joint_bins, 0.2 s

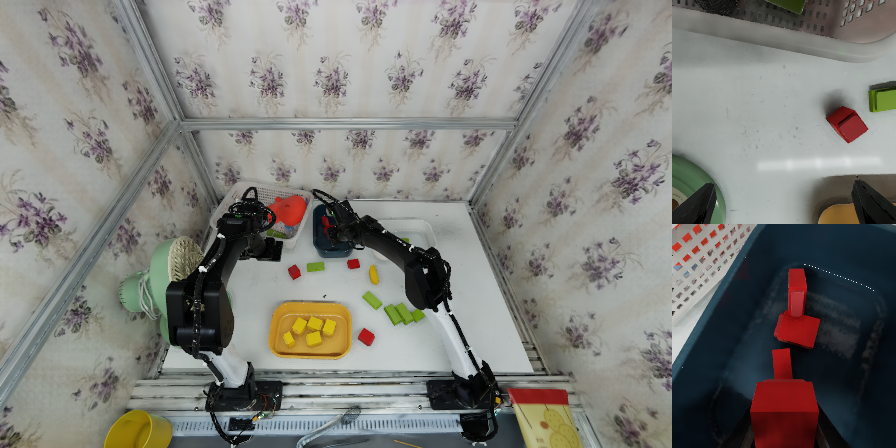R joints 34 144 125 -35 5 7, 513 52 69, 53 29 -79, 45 -89 -2, 31. L joints -3 99 83 -60 1 1, 369 287 141, 26 -1 -97, -5 -100 0, 89. Camera -123 64 889, 64 -1 -77, -1 -100 1

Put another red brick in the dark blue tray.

128 128 124 133 128 128 0 128 128 128 128 128 128 255
